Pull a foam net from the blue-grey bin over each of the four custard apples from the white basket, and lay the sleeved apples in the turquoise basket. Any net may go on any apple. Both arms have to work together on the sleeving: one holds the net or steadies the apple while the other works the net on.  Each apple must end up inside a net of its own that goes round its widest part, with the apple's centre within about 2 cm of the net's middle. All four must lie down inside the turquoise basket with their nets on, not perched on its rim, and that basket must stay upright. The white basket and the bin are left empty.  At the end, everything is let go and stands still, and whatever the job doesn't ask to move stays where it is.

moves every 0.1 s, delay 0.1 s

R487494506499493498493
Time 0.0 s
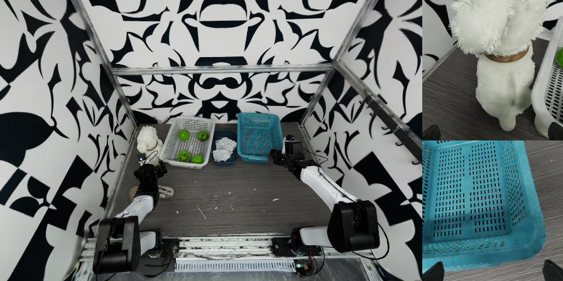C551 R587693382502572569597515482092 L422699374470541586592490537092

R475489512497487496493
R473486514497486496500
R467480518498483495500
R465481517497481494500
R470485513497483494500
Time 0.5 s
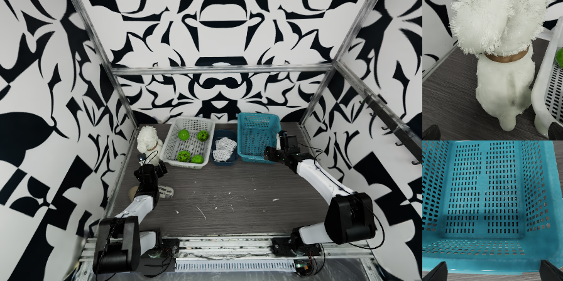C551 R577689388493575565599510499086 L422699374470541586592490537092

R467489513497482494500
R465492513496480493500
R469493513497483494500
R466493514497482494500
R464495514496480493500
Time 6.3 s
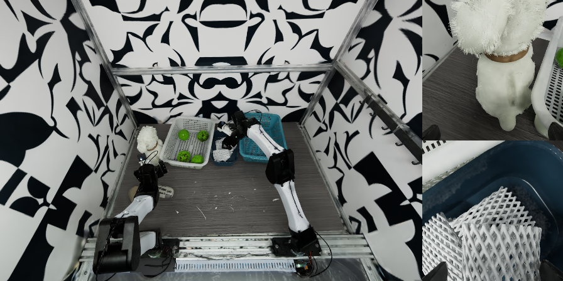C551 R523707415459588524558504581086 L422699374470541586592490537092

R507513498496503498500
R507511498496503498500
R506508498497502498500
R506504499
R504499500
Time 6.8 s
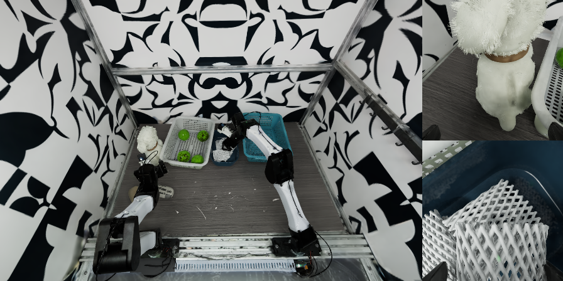C551 R525713414462590520560508579086 L422699374470541586592490537092

R501491503
R499489504503499501500
R499489504503499501500
R499489504503499501500
R499489504503499501500
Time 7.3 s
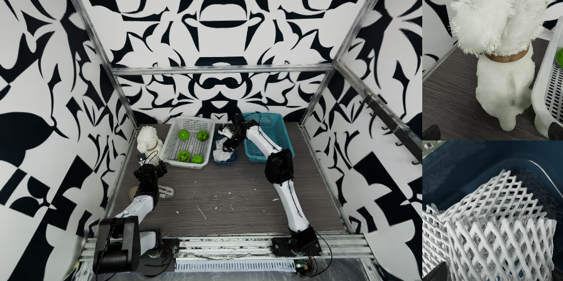C551 R525713414463591519561508579086 L422699374470541586592490537092

R498490504503499501500
R497492503503499501500
R496494502
R496495501
R496496501502499501460
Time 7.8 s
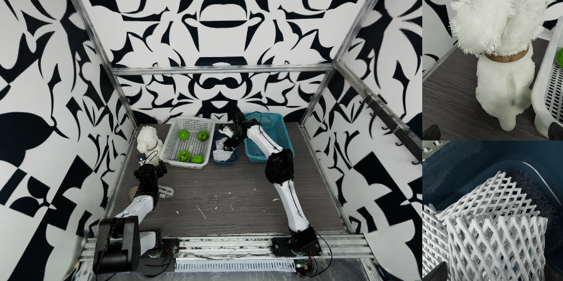C551 R526712414463590520561507579077 L422699374470541586592490537092

R496496501502499501460
R496496501502499501474
R497496500502500501495
R499497500
R500497499
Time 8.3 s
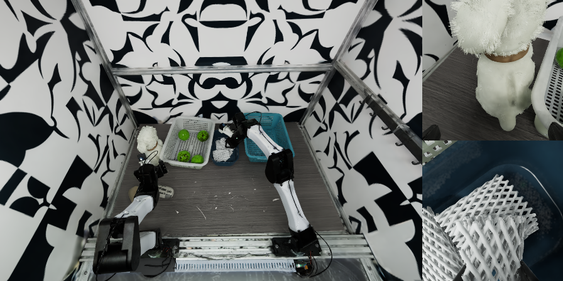C551 R525713415462590522561507579043 L422699374470541586592490537092

R500495499
R500494499
R500496499
hold
hold
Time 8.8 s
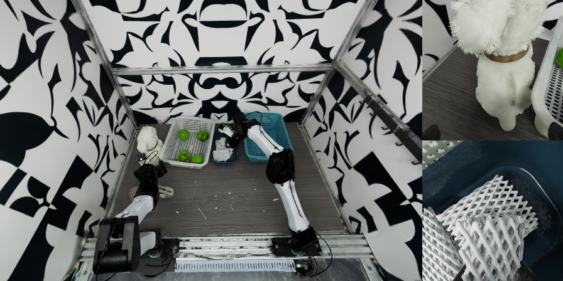C551 R525711415461589523561506579043 L422699374470541586592490537092

R500502499
R502488496
R505473494
R505457489501500501500
R504442486504500502500
R503454488503500502500
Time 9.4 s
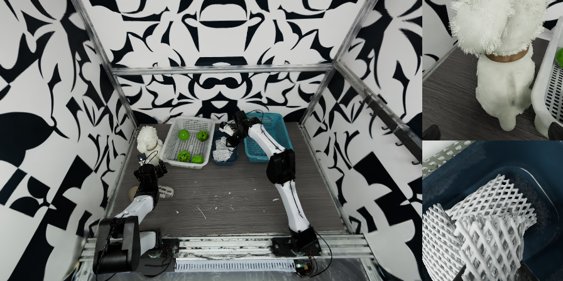C551 R526700413461589525561505579043 L422699374470541586592490537092

R502472492
R502497495
R501509497496500499500
R501509498497500499500
R500508499
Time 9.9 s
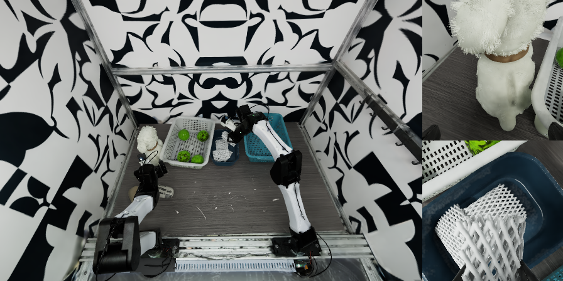C551 R527694411460588526561504579043 L422699374470541586592490537092

R500508500
R499507500
R499507501
R499507501
R499506501
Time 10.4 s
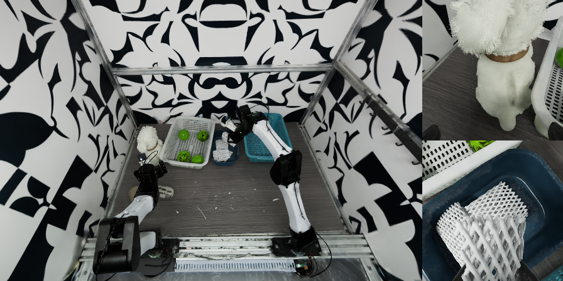C551 R527695411460588525561504579043 L422699374470541586592490537092

R500504500
hold
hold
hold
R499501485500497499500 L504500498498504502500
R499502470500494498500 L507500495495508504500
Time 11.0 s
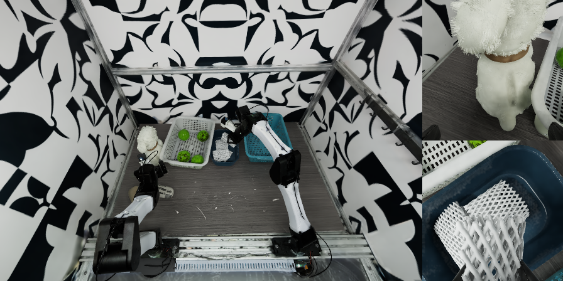C551 R528699409462590522561506579043 L422699373471541586593490536092

R498499457500492498500 L510500492493512506500
R494481470506492500500 L510498494494511506500
R490471473510491502500 L510499494494512506500
R492475471510490501500 L510501493492513507500
R496484460506489499500 L511499493492514508500
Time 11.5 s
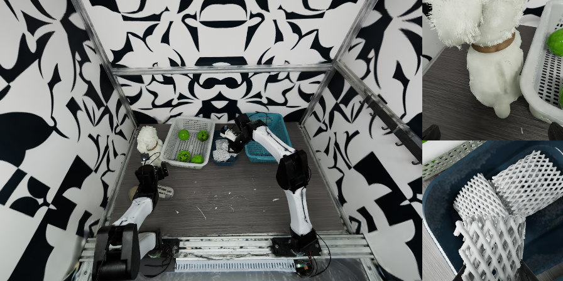C551 R527700393463591516554507584043 L426700370480547586597499524092

R495486470506490499500 L509496495494512506500
R495486470506490499500 L509494496495512506500
R497487467506490499500 L509492497495513507500
R499489457505489498500 L510489497495514508500
R498486467505491499500 L508488499496512506500
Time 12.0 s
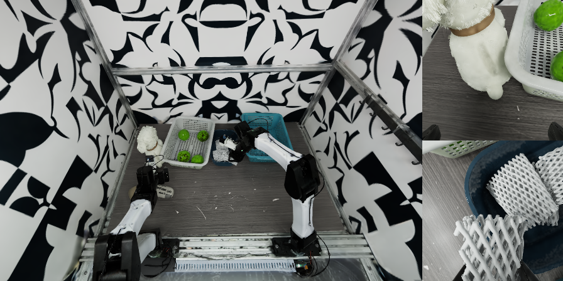C551 R526700378463592512545507589043 L430701367488554583599507509092

R497489468506491499500 L508489498496512506500
R498494467505491499500 L509490496495513507500
R500500457504489497500 L511490495494515507500
R499496468504491498500 L509489497496512506500
R499499470505491499500 L509489496496512506500
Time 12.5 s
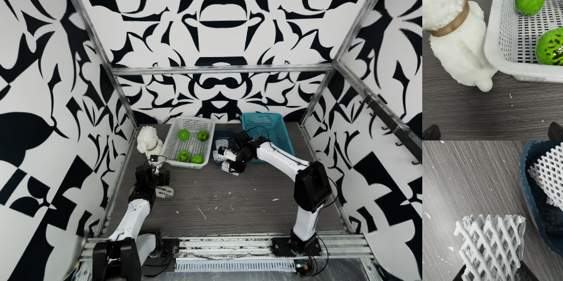C551 R525701365464593508536505593043 L433701365496560580599514494092

R499505470505491499500 L510491495495513506500
R500512461504490497500 L511490494495515507500
R499506471504491498500 L509489497497512505500
R498507475505491499500 L510490495496513506500
R499511475505491499500 L511490494495514506500
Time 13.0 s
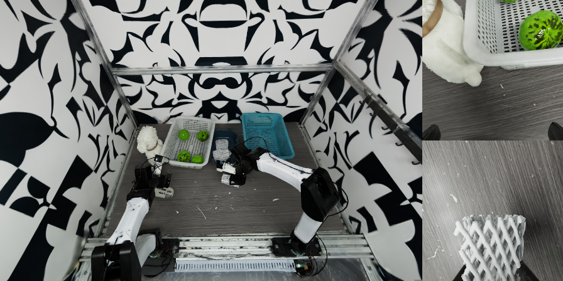C551 R525707353466594505528505596043 L436702363502566575596519481092

R500517469504490499500 L513488494495516507500
R499523471504488498500 L516489492493519508500
R498527479505488499500 L518491490491522509500
R498518489505491500500 L515493491493517507500
R498520497505491500500 L517495490491519508500
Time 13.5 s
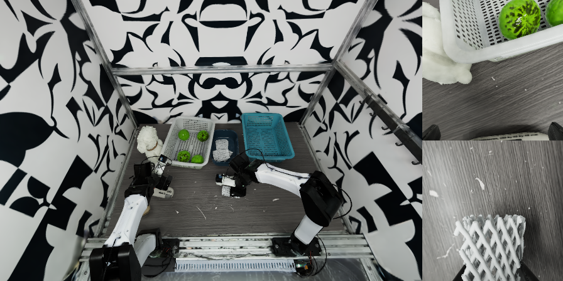C551 R525718342469595501516505599043 L439699360508574567588526461092

R498525502505491499500 L519497487489520508500
R500523500503493499500 L521495486488523510500
R502518498502495498500 L521495485488524510500
R501506498502496499500 L521497483487525510500
R501502499502497499500 L520498482486525511500
